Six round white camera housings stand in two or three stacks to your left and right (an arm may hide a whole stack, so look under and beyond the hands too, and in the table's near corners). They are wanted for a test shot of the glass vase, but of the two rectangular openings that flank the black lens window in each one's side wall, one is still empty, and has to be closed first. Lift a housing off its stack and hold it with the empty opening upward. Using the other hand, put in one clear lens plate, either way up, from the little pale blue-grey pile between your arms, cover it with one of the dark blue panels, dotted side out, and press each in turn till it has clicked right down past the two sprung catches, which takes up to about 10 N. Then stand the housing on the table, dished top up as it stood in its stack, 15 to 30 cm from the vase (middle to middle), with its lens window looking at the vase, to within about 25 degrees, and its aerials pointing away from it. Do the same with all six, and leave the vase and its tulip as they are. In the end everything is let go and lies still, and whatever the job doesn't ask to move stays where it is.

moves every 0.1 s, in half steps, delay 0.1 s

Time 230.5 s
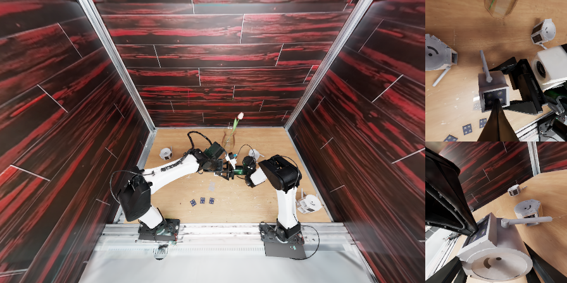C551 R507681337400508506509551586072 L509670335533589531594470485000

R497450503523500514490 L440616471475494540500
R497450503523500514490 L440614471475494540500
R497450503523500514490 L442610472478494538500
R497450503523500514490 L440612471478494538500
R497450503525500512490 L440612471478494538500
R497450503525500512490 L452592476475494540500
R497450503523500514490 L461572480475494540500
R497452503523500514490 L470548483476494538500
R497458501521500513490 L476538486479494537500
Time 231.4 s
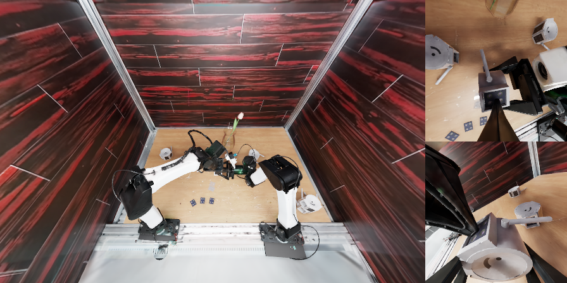C551 R507679337400506506508548587072 L509669335529591528596474486000

R498464499518500509490 L484528491481494531500
R500476500512502507490 L493518497484496528500
R502492501505504504490 L492508493486496524500
R502506501499506502490 L493498491490496520500
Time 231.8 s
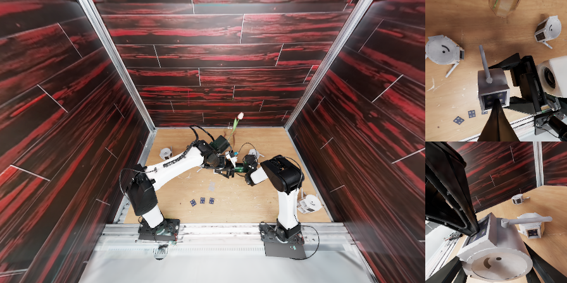C551 R506671337400501503503539592072 L509662334522594524597480488000

R504520502494508500490 L492488488491496516500
R504534506486512497490 L492480488492496514500
R495546502479504494490 L482494486495486513500
R486556498472496489490 L470506479495476511500
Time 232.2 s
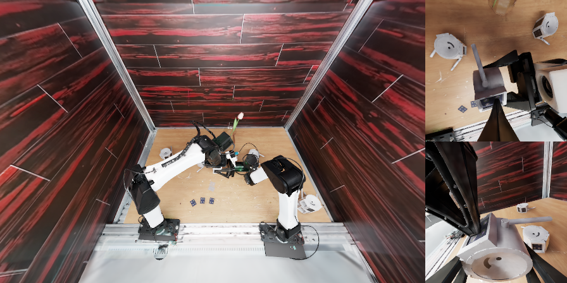C551 R504665334400495496495527596072 L509655331520595522598482489000

R471562490467484485490 L450514469495460511500
R457562483467474485490 L436514461497450512500
R449566477464468481490 L430518459497446512500
R454572479462472478490 L435524463497446512500
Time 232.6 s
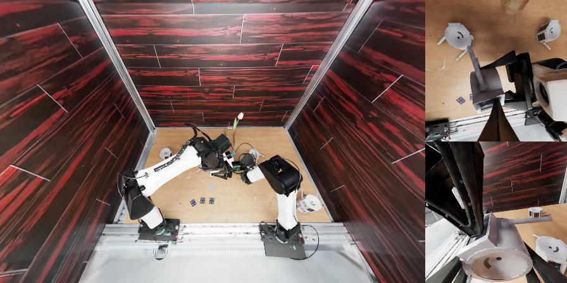C551 R497663327403495476476522595072 L503653325516596524598481507000

R467574491460482477490 L446526474495456511500
R474574500459490474490 L452526480497460512500
R475576507457494474490 L457526484497464514500
R477574510457496474490 L458524487498468514500
